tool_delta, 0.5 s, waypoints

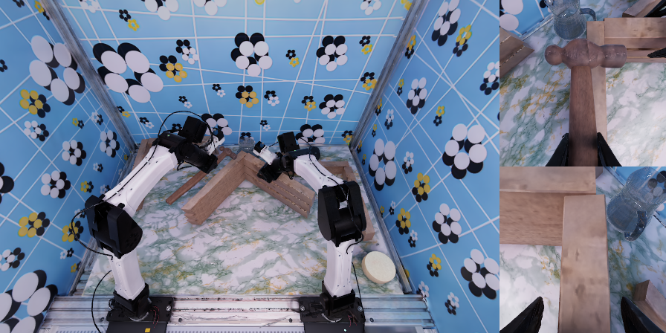R 52 745 597, -50 76 40, 60 -3 80, 71. L -149 650 550, 28 86 43, 80 4 -60, 26. Camera 882, -1 77 64, 100 1 0

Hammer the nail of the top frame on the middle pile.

R504512434494503505501 L493565505499507497474
